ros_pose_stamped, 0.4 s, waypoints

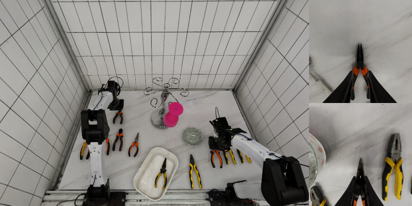R 253 -278 47, 25 -3 -97, -10 -100 1, 16. L 527 303 53, 31 -3 -95, -5 -100 1, 31. Camera -132 57 884, 65 0 -76, -1 -100 -1
right_pose: {position: {x: 0.2531, y: -0.2779, z: 0.0469}, orientation: {x: 0.991, y: -0.048, z: 0.125, w: 0.011}}
right_gripper: {position: 0.0165}
left_pose: {position: {x: 0.5268, y: 0.3034, z: 0.0531}, orientation: {x: 0.988, y: -0.023, z: 0.155, w: 0.009}}
left_gripper: {position: 0.0313}

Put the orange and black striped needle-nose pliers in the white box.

right_pose: {position: {x: 0.2429, y: -0.2715, z: 0.1089}, orientation: {x: 0.990, y: -0.054, z: 0.133, w: 0.009}}
right_gripper: {position: 0.0000}
left_pose: {position: {x: 0.5430, y: 0.3026, z: 0.0305}, orientation: {x: 0.985, y: -0.028, z: 0.171, w: 0.011}}
left_gripper: {position: 0.0307}
